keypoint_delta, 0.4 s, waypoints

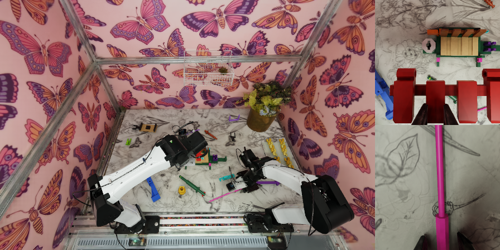R 261 867 279, -22 97 -9, -35 1 94, 31. L -29 654 342, 1 90 44, 100 0 -2, 20. Camera 885, -1 78 63, 100 2 0

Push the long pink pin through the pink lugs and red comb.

R500501501501500497498499505 L501500500478500500518500500
